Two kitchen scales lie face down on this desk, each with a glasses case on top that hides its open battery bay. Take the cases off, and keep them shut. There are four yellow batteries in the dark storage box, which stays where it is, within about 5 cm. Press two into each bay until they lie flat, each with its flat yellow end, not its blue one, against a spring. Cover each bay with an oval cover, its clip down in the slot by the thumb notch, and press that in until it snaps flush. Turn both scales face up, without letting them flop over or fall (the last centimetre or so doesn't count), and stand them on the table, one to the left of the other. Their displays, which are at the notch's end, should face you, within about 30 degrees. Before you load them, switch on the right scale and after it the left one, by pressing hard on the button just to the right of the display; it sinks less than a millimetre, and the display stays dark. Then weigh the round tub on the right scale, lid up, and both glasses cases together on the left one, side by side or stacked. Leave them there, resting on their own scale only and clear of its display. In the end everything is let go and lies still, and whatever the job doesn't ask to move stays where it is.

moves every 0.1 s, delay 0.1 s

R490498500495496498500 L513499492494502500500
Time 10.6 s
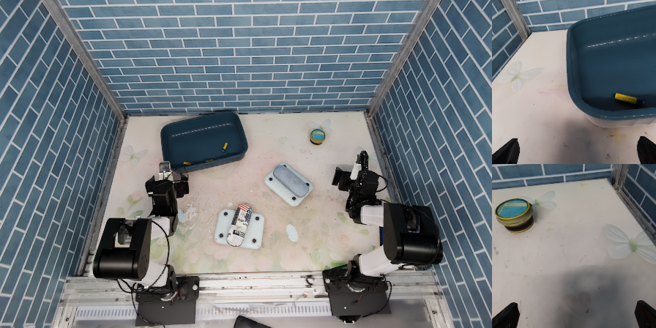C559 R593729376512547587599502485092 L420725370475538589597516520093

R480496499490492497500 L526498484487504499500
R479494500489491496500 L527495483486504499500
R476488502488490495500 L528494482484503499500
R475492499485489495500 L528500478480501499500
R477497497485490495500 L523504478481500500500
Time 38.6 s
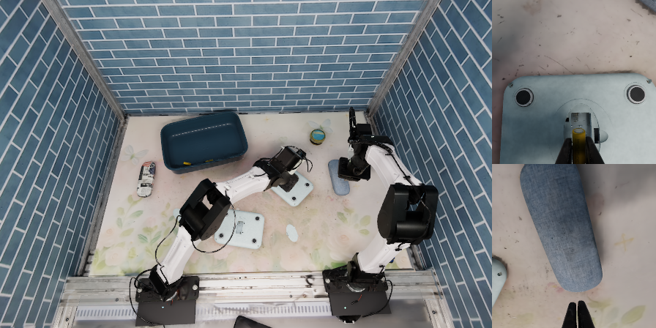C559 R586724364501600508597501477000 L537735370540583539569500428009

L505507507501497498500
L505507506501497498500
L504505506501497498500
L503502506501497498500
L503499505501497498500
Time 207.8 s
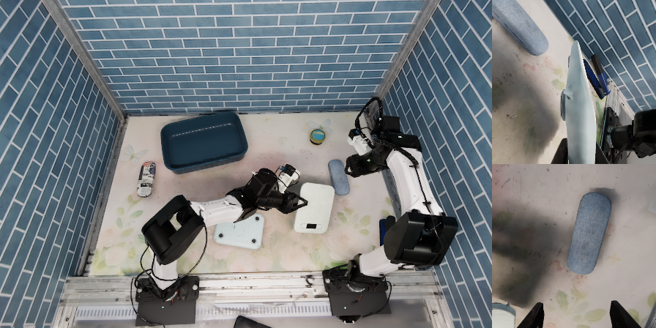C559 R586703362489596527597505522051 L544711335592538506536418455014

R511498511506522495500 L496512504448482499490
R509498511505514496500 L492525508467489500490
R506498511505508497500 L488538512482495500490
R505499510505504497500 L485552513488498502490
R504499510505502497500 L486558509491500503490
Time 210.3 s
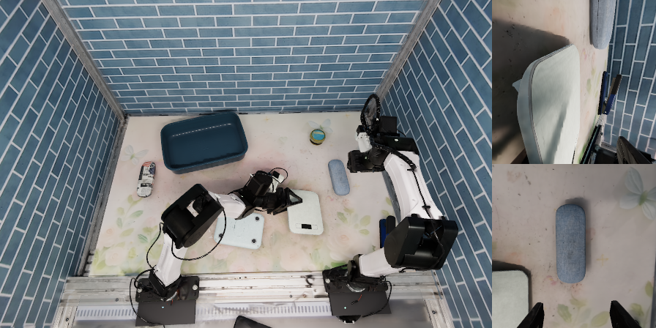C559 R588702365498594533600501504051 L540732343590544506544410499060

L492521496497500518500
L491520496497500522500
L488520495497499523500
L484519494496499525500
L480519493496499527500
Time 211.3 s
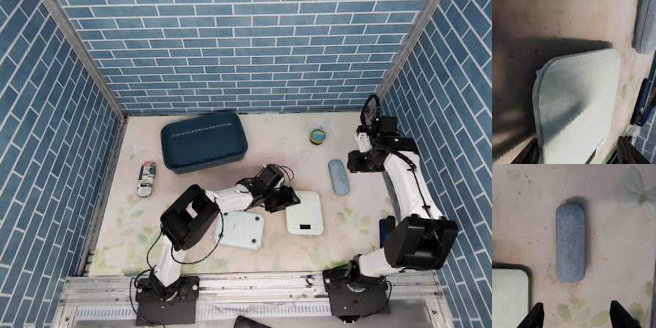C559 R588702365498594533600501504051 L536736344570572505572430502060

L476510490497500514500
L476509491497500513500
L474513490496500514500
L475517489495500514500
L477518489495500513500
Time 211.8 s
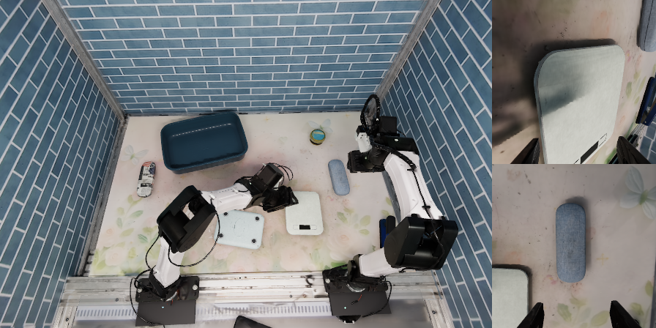C559 R588702365498594533600501504051 L535734343568573506574432500060

L478518490495499512500
L479517491495499512500
L479517491495499512500
L479518490495499512500
L481516491495499511500
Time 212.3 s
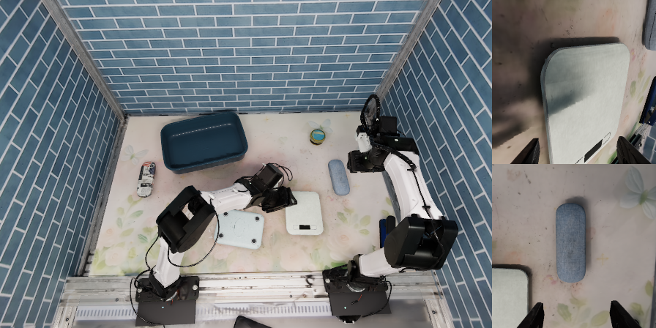C559 R588702365498594533600501504051 L533735343565575506576435500060

L484514491495500509500
L487511492495500507500
L490509493496500505500
L494506495497500503500
L497503497
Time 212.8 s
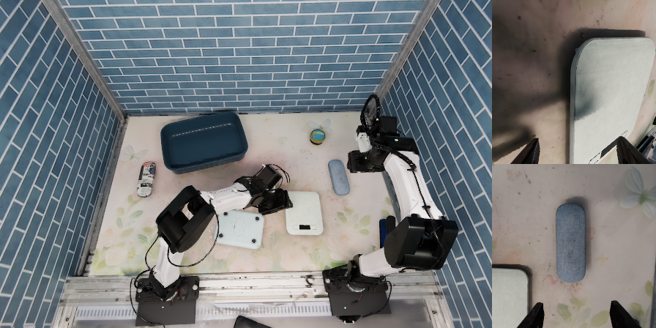C559 R588702365498594533600501504051 L530738341560580503580440502060

L499502498
hold
hold
hold
L491483499500500501500
L481465499
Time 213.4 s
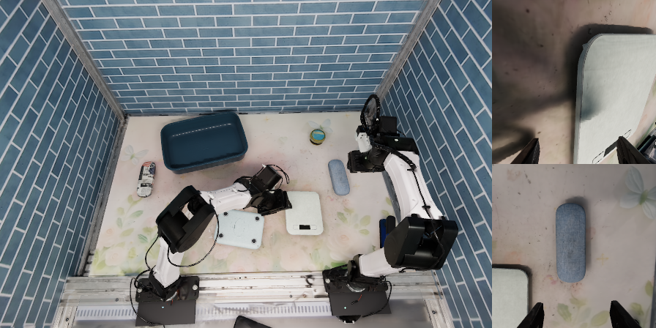C559 R588702365498594533600501504051 L529738340559581502581441503060

L467464499502501504483
L460471499503503506483
L456489496502504510490
L451505492500505513500
L449511491499505514500
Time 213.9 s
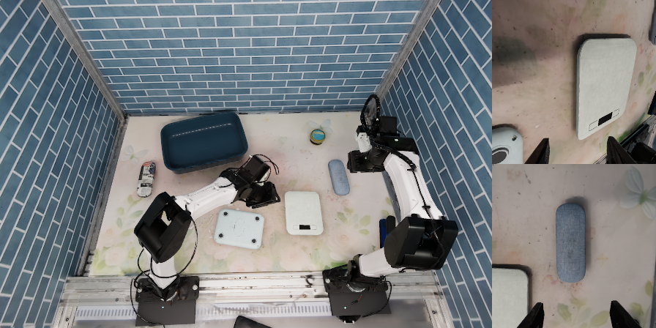C559 R588702365498594533600501504051 L515725342555583505583445499044

L449508493499506513500
L465504495500505509500
L466504495500506509500
L462505493499506509500
L453506494498506511500
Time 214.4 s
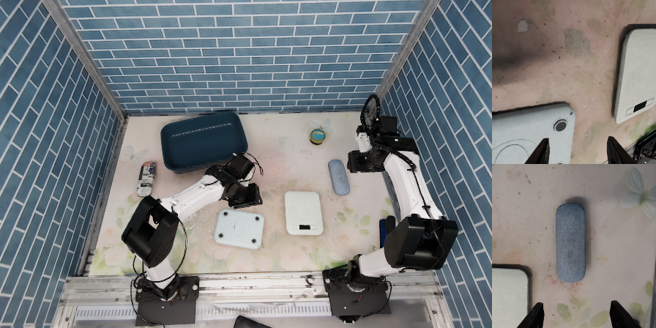C559 R588702365498594533600501504051 L500726340546589503589454495044

L464504495498505509500
L465504493499506509500
L463505491498507509500
L455504492498507510500
L465504494498505508500
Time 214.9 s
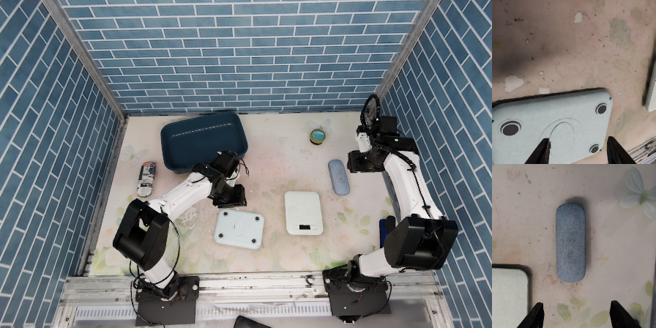C559 R588702365498594533600501504051 L485726340538593500592462492044

L467505493498506508500
L469507491498507508500
L468507492497506508500
L470506493498505508500
L480505493498504506500
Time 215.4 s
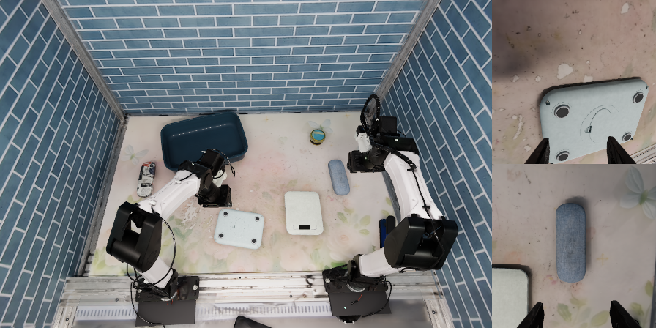C559 R588702365498594533600501504051 L473727340531595498594469487044

L489509492498504504500
L494512494498503503500
L497514495498502503500
L498514498
L499514499
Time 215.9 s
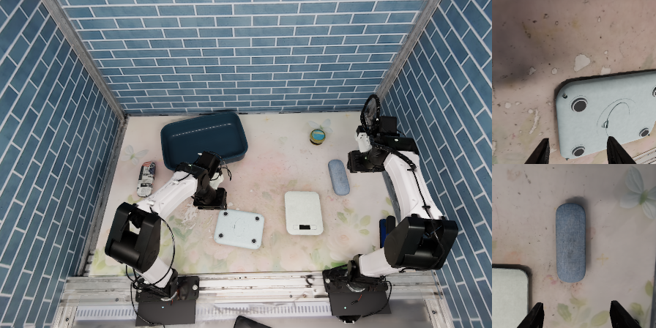C559 R588702365498594533600501504051 L471729338528596497595472485044

L500515498
L500516498
L500515498498500502500
L500513498498500502500
L500511498497500502500
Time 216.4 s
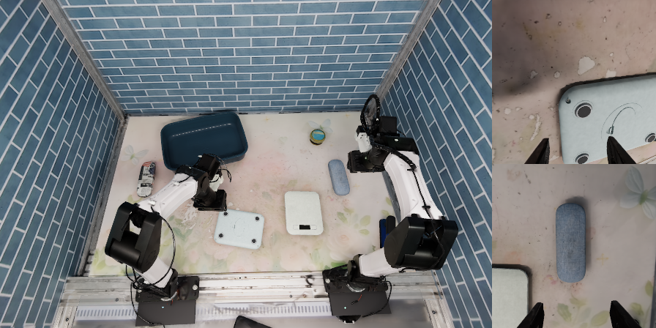C559 R588702365498594533600501504051 L470732338528596498595472484044

L500510498497500502500
L500509497497500502500
L500509497496500502500
L500508497497500502500
L500505498
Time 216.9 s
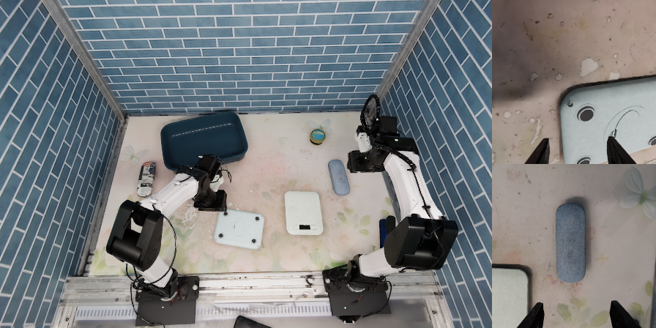C559 R588702365498594533600501504051 L470734338527596496595473485044

hold
hold
hold
L503507499
L505513499
L506517499
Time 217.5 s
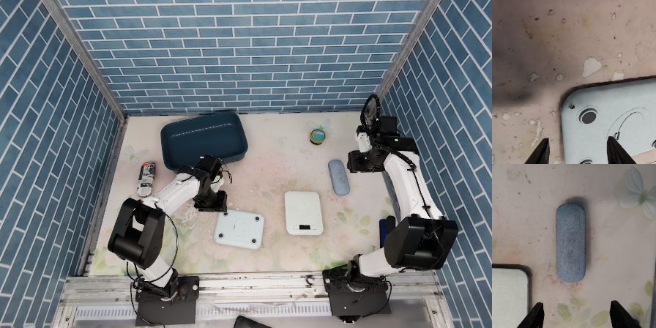C559 R588702365498594533600501504051 L471735337526596496595473484044

L506517500
L505511502501500499500
L505508503
L504507503
L504508501
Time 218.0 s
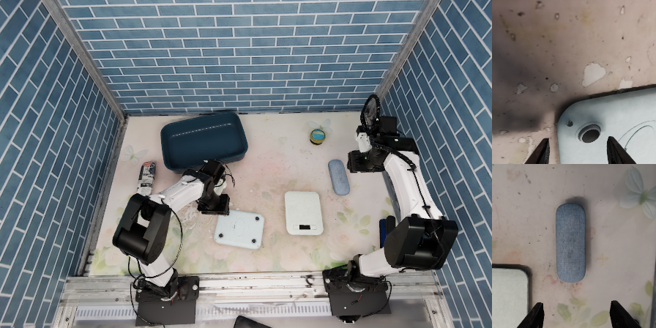C559 R588702365498594533600501504051 L472740337526596495595473483044

L503507500
L502504500
L501502501
hold
L500503500
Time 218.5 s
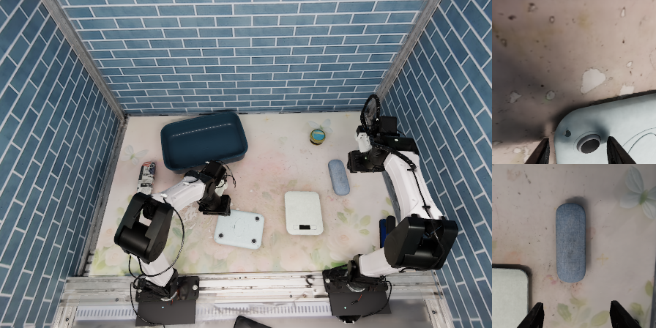C559 R588702365498594533600501504051 L473741337526596496595473483044

L500504500
L500506500
L500506500
L500504500
L500503500
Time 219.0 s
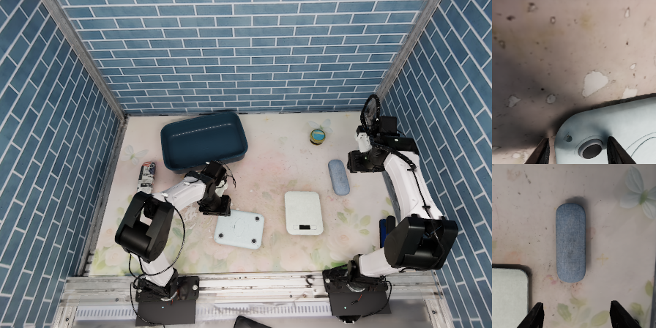C559 R588702365498594533600501504051 L473742337526596496595473483044

L500503500
L500503500
L500503500
L500503500
L500503500
L500503500
L500503500
L500503500
L500503500
L500503500
L500503500
L500503500
L500503500
R490501496504494498500 L500503500500499500492
R479502493509487496500 L500503500500499500492
R470502490513482495500 L499503500500499500460
R467497494517479494500 L499503500500499501461
R468495499519479494500 L500503499500500501462
R468496501519478494500 L500503500500500501463
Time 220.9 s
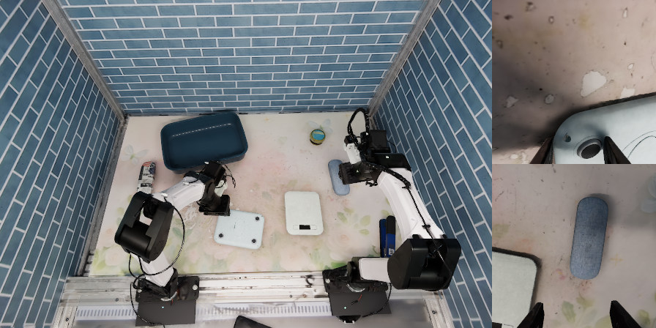C559 R578705358495591542597495524051 L473742337528596495594471484038

R468497501519478494500 L500503500500500501463
R468497501519478494500 L500503500
R468496501519479494500 L500498500
R467495501520479494500 L500492500
R467494501520479494500 L499488502501503502490
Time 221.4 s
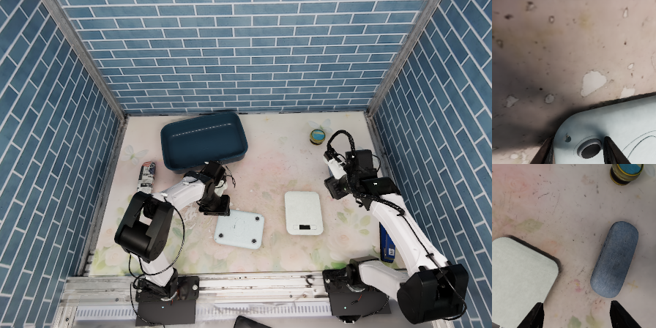C559 R565708353486582555586483549051 L473742337528596495594471484038

R467494500520479495500 L499484504502505502490
R467493501520479495500 L500484508504513501465
R466494500520479495500 L500483514506520500465
R465493499520479495500 L500484517507525498465
R465493499520479495500 L500484516507528497490
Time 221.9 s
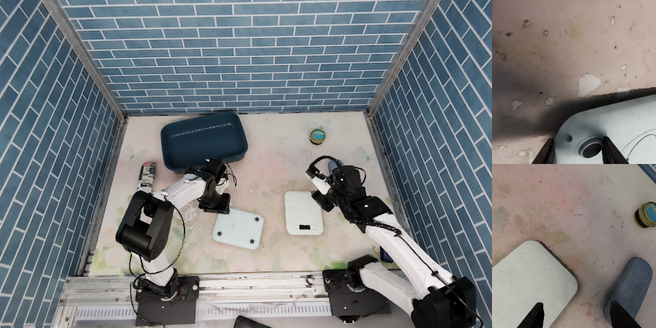C559 R552710347473573563567467567051 L473740340526596495592474472036

R465491499520479496500 L499484514506529497490
R464491499521480496500 L500484513506530496490
R464491498521480497500 L501483511506531496490
R463491497521479497500 L501483510506531495490
R464489497521480497500 L501483508505531494490
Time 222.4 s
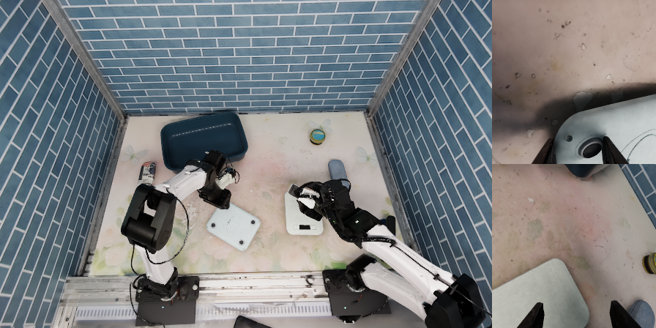C559 R539713342459563566543450575051 L473739345527596493578474443036

R463488497521479497500 L502483507505531494490
R462488496521479498500 L502482506504531494490
R462491496520479498500 L503482504504531493490
R462492494520479498500 L502482503503531493490
R461492493520479498500 L502482501503530492490
